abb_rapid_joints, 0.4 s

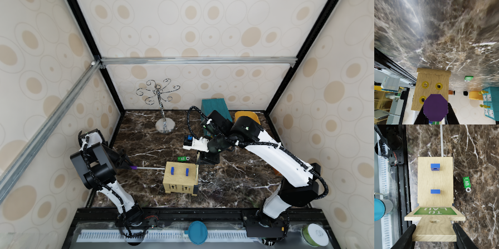R joints 56 95 114 -83 -14 -25, 168 16 313, 3 49 -87, 100 -9 -2, 44. L joints 34 105 75 -91 27 -46, 219 365 118, -12 -64 -76, 99 -6 -10, 18. Camera -137 68 883, 65 0 -76, 0 -100 1
T_ROB_R: MoveAbsJ [56.2,95.1,114.5,-83.1,-13.9,-25.1], vmax, fine, tool0;
T_ROB_R: g_MoveTo 43.9;
T_ROB_L: MoveAbsJ [34.3,105.3,74.5,-90.7,26.9,-46.2], vmax, fine, tool0;
T_ROB_L: g_MoveTo 17.5;

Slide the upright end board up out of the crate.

T_ROB_R: MoveAbsJ [49.2,91.7,111.6,-84.8,-22.4,-35.1], vmax, fine, tool0;
T_ROB_R: g_MoveTo 0.0;
T_ROB_L: g_MoveTo 0.0;
